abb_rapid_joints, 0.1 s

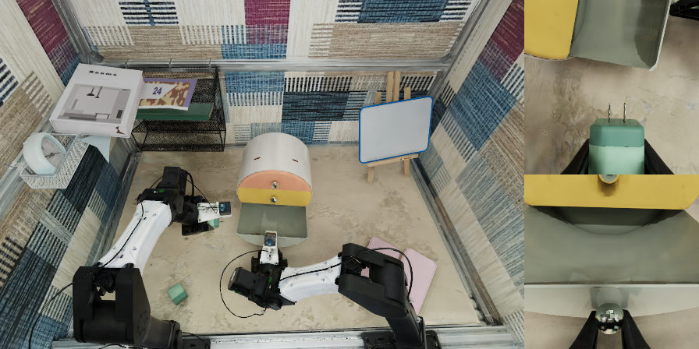R joints 72 119 67 -14 67 63, 269 32 54, 92 -12 -37, -13 -99 2, 23. L joints -4 84 65 -50 22 80, 322 216 134, 29 -41 -87, -96 -9 -28, 41. Camera -117 74 885, 63 -2 -77, -3 -100 0
T_ROB_R: MoveAbsJ [72.1,119.2,66.6,-13.6,67.1,63.4], vmax, fine, tool0;
T_ROB_R: g_MoveTo 23.2;
T_ROB_L: MoveAbsJ [-4.0,83.6,64.6,-49.5,22.5,80.4], vmax, fine, tool0;
T_ROB_L: g_MoveTo 40.7;

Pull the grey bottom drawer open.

T_ROB_R: MoveAbsJ [72.1,119.2,66.6,-13.8,66.9,63.4], vmax, fine, tool0;
T_ROB_R: g_MoveTo 16.3;
T_ROB_L: g_MoveTo 30.1;
